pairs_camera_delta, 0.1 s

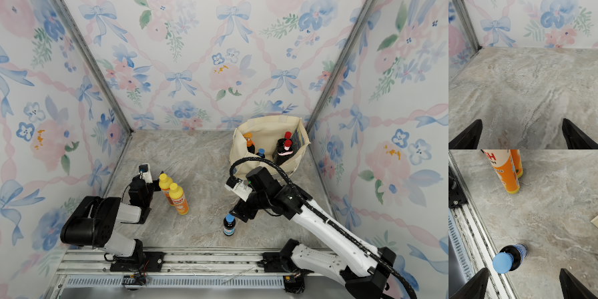R 49 204 699, -57 33 75, 50 -59 63, 74. L -355 122 924, -10 -56 82, 100 -6 8, 92. Camera 889, 1 -63 -78

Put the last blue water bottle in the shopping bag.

R: position x=-15 y=+18 z=+12 rotation rx=+3.1 ry=+1.8 rz=+0.5 grip=+1 | L: position x=+0 y=+0 z=+0
